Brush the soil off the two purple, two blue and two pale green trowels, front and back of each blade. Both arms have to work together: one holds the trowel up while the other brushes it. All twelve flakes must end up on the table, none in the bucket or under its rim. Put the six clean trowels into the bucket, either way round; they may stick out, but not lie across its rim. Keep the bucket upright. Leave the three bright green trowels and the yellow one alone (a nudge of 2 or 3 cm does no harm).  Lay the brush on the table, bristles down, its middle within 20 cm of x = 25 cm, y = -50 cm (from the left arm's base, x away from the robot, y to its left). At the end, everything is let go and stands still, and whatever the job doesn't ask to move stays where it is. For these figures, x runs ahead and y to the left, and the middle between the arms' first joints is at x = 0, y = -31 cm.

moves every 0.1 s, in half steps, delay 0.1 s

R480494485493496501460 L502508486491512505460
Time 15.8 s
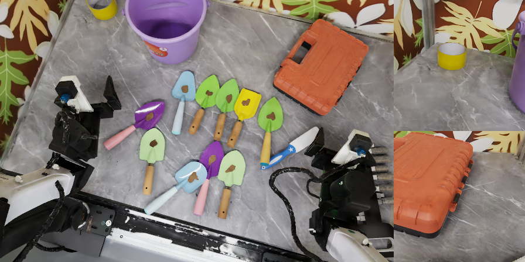C577 R593665286536530588593494464094 L431656318493511599600494508094

R462486471487492505460 L504514469483524510460
R446478458482490507472 L508520456477536514471
R440488451475490509492 L514532452471542518491
R442510447466492509500 L521556450462546523495
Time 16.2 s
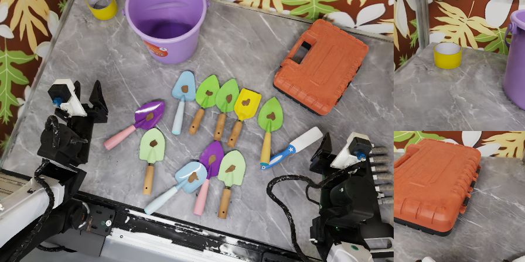C577 R587659283531531590595495469050 L430653315501513599600496500049

R445518444461494510500 L527570446455550524500
R447514445463494510500 L527572442453552524500
R448510443465494511500 L528562440456552523500
R449516441466496509500 L529548441460554522500
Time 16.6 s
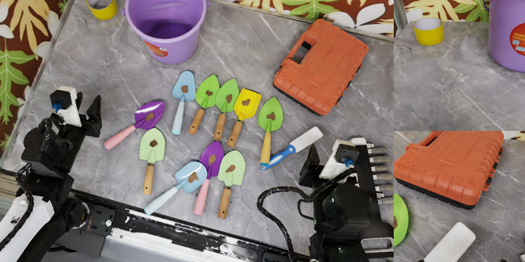C577 R576658276523544587597495477048 L430659308517530594598503481047

R449518441466496509500 L531538442464554519500
R451522442466496508500 L529534441464554518500
R455520442468498508500 L528530438467554516500
R454518444473498508500 L527528436469554517500
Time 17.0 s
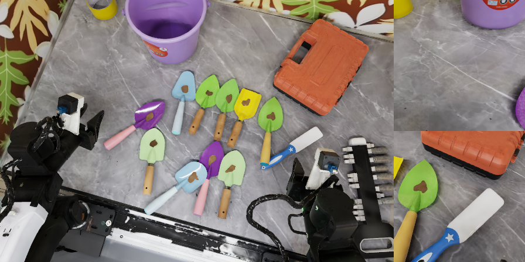C577 R565661268514558580599496486048 L431664300532547582591507460047

R454516444475498509500 L527526436470554515500
R473508460482502506500 L523518451478542510500
R479504467485504505500 L521512455481540509500
R479500472488506503500 L518508458483536508500
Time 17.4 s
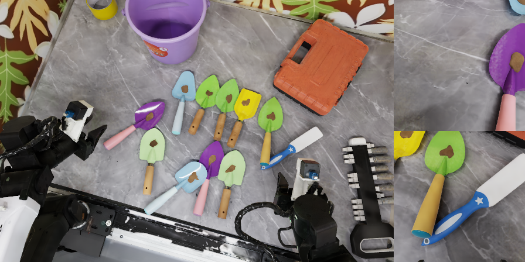C577 R557664261508568573600497492048 L433668293543562566581506442047

R475498472490502504500 L516502461486534507500
R484494482492504503500 L512498471491526505500
R493494486494506504500 L511498474492524503500
R492492488495506502500 L511496479495522502500
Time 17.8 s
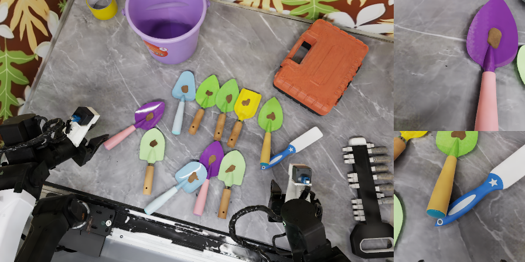C577 R553666256505572569600499494048 L434670288548569554573504431047

R488492488497504503500 L510494482495520502500
R487492490497502503500 L510492482496518500500
R491492492 L509490484496516500500
R491490492497504501500 L508490486496516500500
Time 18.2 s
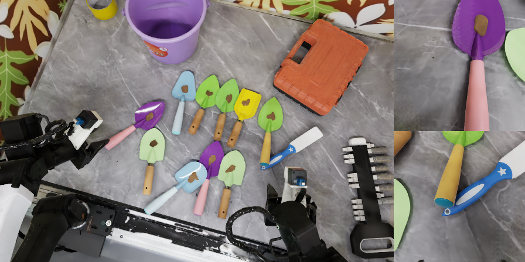C577 R550667254503575566600500495048 L435672286550572548567503426047

R490490493497502501500 L508492486496516500500
R493488497 L509490489496512498500
R500486500 L508488491499510497500
R501486503 L507486494502506496500
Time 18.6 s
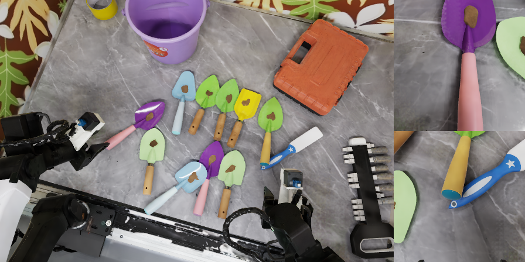C577 R549668252502577564600501496048 L435673284551575543563501423047

R503484503 L507486499502506496500
R502484505 L506486500502504496500
R502484505 L506486500502504496500
R502486505 L506486500502504496500
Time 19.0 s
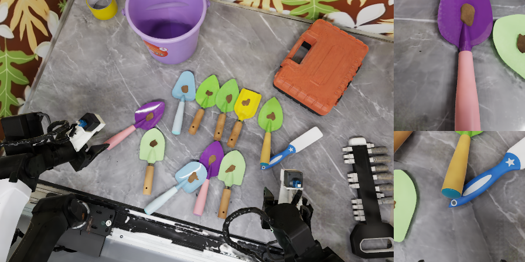C577 R549667252502577564600501495048 L435672284551575542562501422047

R501492503 L505492498
L503496499
hold
hold
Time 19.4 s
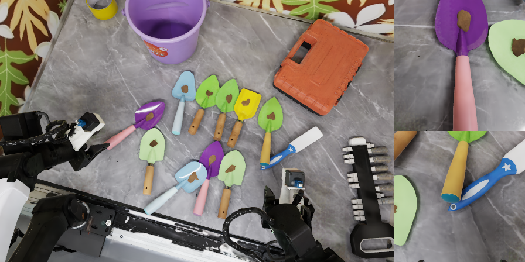C577 R549666253503576565600501494048 L436671283553574541561500421047

hold
R508504517494514504492 L507520503
R517506531489530506492 L516538504502498501500
R523510544485540509495 L519558506
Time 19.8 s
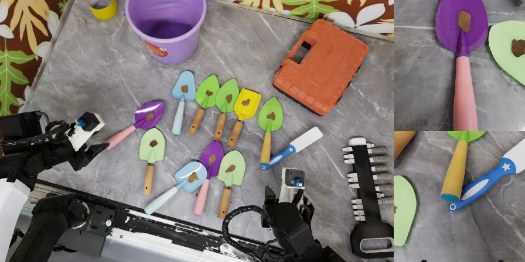C577 R549666254506577563600500491042 L436671284553574542561501421047

R523510549486546513500 L519570506500494500500
R520506550487546516500 L508570517501492503500
R518504549489546517500 L505566524505490504500
R518504549489546517500 L500548526507492505500
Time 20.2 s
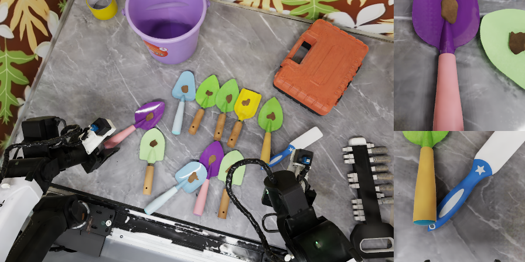C577 R554669261518584552595499468040 L440682282555574538560497420047

R521512542487546516500 L499532523511492505500
R523516538483548515500 L495514522511494505500
R525518534481548514500 L496510514508496506500
R523518534480548516500 L495512507504496506500
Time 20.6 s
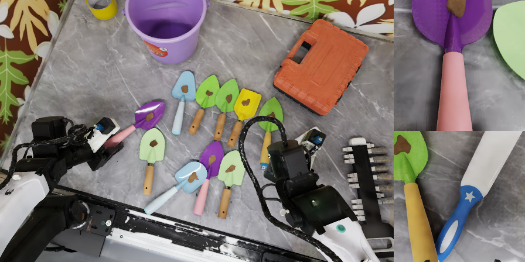C577 R558669270525587541584502445040 L441686285554574540561498421047

R524518530479548515500 L495512502502496505500
R522540520479544513500 L496512498
R519558512480538511500 L495514496
R512556497483526508500 L495512496
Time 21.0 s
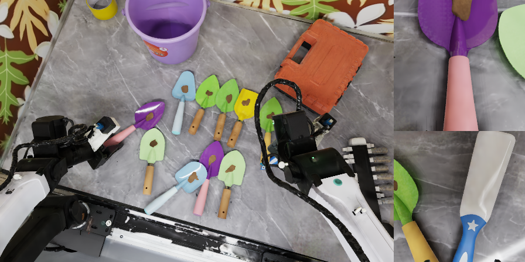C577 R562672279529591529568501427040 L441686285554573542562500421047

R507552490488516508500 L496508498
R501542492497508507500
R500534494498504506500
R502544490497504503500
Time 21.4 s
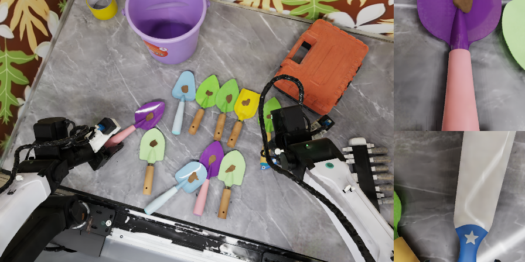C577 R563678279529593523562500422040 L440688285552574542563501422047

R501546487495502502500
R502548486495502502500
R503538484495502502500
R504532486495502502500
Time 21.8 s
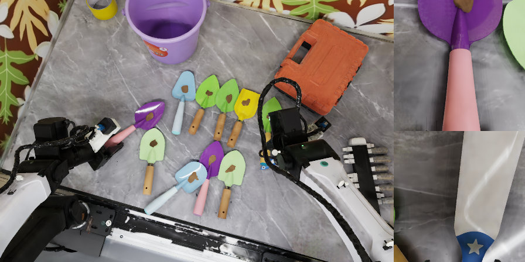C577 R563682279529593523561500421040 L440688285552574543563501422047

R504532486495500502500
R503536484493500501500
R503536482492500503500
R503534482492500503500
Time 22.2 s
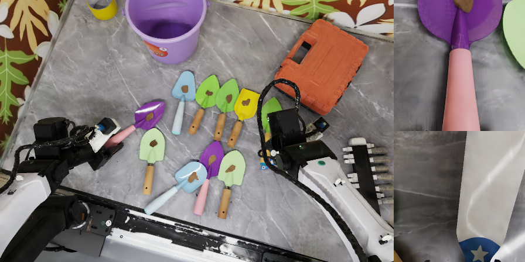C577 R563684280529593523561501421040 L440688285552574543563501422047

R503536482492500503500
R502536479492500503500
R503536477490500502500
R502536475490500502500
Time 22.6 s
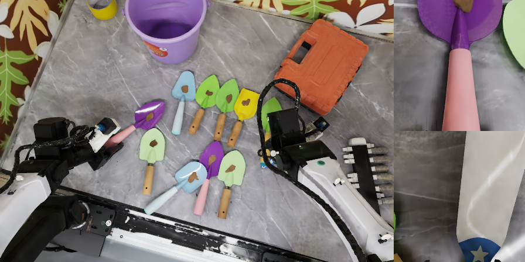C577 R563684281529592525561502421040 L440688285552574543563501422047

R502536475490500504500
R502536475488500503500
R500536474488500503500
R500536474488500503500
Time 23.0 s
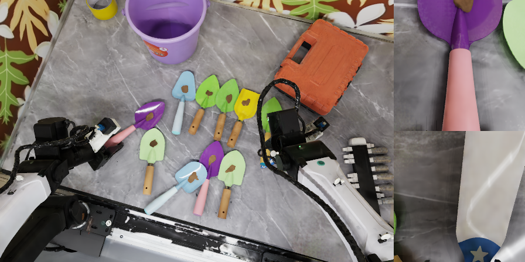C577 R563684281530592525561502421040 L440688285552574543563501422047

R500536474488500503500
R504510476488500503500
R505486478488500503500
R503488477488500503500
R503490482492500503500
R501508481492500503500
R501518481494500504500
